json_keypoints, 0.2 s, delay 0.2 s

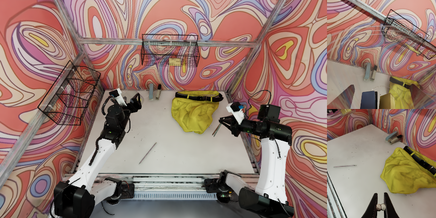R 240 -261 336, 61 61 -51, 70 -71 -1, 10. L 402 194 349, 98 -21 -5, -17 -87 45, 85. Camera -97 57 899, 60 -5 -80, -6 -100 1
{"right": {"points": [166.6, -334.1, 396.6, 229.4, -250.5, 335.7, 250.6, -272.2, 335.4]}, "left": {"points": [285.1, 219.9, 354.4, 393.3, 148.3, 372.9, 411.1, 240.5, 324.9]}}

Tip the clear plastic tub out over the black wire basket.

{"right": {"points": [166.6, -334.1, 396.6, 232.9, -254.0, 335.8, 246.9, -268.3, 335.5]}, "left": {"points": [331.5, 292.2, 422.2, 458.5, 284.3, 434.3, 437.2, 349.3, 378.6]}}
